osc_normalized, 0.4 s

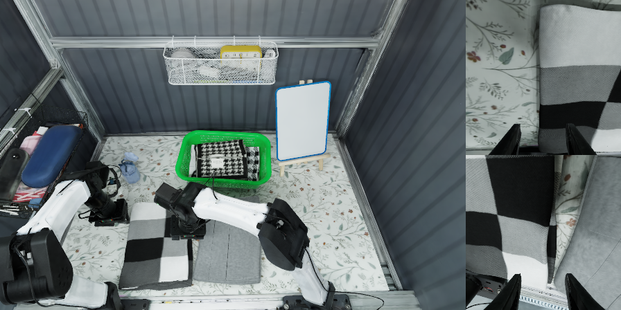R 195 93 102, -3 19 -98, 10 -98 -20, 45. L 249 322 106, 0 -9 -100, 10 -99 9, 44. Camera -122 -53 895, 64 -1 -77, -2 -100 -1

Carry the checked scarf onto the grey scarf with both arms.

[-0.060, 0.036, -0.239, -0.007, 0.004, -0.110, 0.00, -0.032, -0.061, -0.265, -0.129, -0.004, -0.105, 0.01]
